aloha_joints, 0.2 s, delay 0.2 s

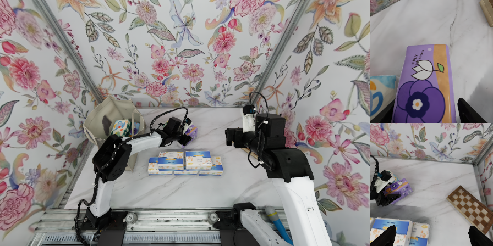R joints 5 55 75 -56 0 0, 273 -280 336, 80 7 -60, 9 -100 0, 94. L joints -39 125 87 -4 7 5, 437 -72 75, 50 -54 -68, -74 -68 0, 77. Camera -59 -61 793, 64 0 -77, 0 -100 0
[-0.676, 2.178, 1.511, -0.075, 0.122, 0.094, 0.81, 0.087, 0.966, 1.305, -0.973, -0.002, -0.002, 0.99]

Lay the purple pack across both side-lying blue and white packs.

[-0.673, 2.184, 1.541, -0.076, 0.124, 0.095, 0.74, 0.087, 0.966, 1.305, -0.973, -0.002, -0.002, 1.00]
